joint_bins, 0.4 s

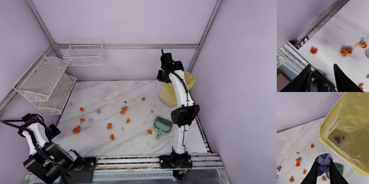R joints 8 118 138 -82 7 24, 470 -249 294, 49 -5 -87, -27 -96 -10, 23. L joints 50 66 50 -62 -1 1, 141 470 120, 13 15 -98, 74 -67 0, 52. Camera -130 -48 897, 63 -3 -78, -3 -100 2

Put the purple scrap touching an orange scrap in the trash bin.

103 135 141 130 112 103 54 128 128 128 128 128 128 143
